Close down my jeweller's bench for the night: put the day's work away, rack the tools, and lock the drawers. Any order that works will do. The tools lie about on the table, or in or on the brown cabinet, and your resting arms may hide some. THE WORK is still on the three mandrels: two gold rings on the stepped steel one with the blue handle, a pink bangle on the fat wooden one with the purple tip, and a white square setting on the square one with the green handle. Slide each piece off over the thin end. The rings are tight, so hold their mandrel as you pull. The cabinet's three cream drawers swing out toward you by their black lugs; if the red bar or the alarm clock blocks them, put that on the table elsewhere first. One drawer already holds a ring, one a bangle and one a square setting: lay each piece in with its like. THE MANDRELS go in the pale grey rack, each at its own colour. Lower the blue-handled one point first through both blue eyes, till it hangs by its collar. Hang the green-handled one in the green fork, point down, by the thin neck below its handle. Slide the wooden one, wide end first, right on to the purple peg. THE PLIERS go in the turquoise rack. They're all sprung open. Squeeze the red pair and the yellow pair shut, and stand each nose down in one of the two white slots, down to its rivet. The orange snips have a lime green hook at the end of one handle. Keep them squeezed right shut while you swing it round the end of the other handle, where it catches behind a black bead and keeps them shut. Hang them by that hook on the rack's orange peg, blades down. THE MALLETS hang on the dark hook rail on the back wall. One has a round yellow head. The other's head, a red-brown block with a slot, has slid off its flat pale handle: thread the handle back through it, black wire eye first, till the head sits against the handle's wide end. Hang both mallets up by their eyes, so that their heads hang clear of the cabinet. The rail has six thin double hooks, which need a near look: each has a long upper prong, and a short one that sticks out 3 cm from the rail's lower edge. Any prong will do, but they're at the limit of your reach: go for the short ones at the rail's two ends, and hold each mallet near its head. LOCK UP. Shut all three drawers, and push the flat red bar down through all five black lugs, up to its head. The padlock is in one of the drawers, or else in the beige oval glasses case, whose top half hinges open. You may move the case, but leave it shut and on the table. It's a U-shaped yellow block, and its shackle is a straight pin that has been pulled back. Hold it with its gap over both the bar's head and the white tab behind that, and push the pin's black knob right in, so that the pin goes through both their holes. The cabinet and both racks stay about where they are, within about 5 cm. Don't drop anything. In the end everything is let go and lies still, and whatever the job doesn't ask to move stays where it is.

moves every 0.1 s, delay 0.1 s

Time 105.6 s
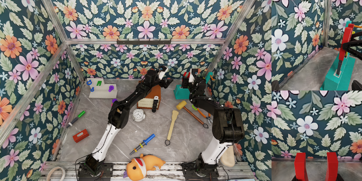C550 R592670422496519598600499504043 L561669422583514554554501416094

R500503501
hold
hold
R500498500
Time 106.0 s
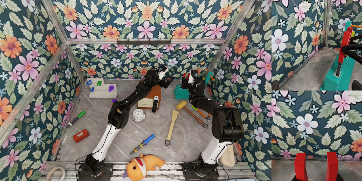C550 R592671422496519598600500504043 L561669422583514554554501416094

hold
hold
hold
hold
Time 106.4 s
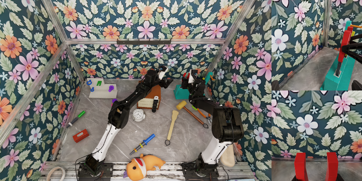C550 R592671422496518598600499504043 L561669422583514554554501416094

hold
R500507500
R500514500
R500520500
R500522501
R500512501
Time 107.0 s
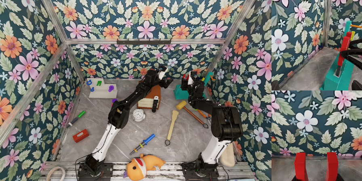C550 R592677422496519598600500504043 L561669422583514554554501416094

R500510501
R500508501
R500510501
R500508501
